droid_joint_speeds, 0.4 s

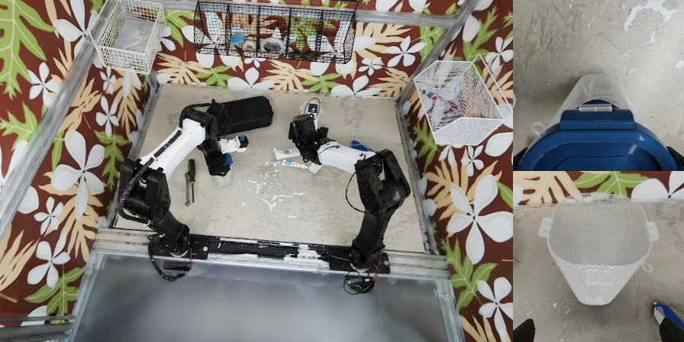R joints 31 108 66 3 33 22, 466 -122 109, 83 -12 -54, -12 -99 4, 93. L joints -19 90 75 -69 6 48, 272 192 133, 5 -13 -99, -92 -39 1, 93. Camera -178 43 944, 47 2 -88, 7 -100 2

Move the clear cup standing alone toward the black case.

[-0.14, 0.31, 0.32, 0.03, -0.10, -0.09, 0.00, 0.01, 0.02, 0.27, -0.23, 0.00, 0.01, 0.00]
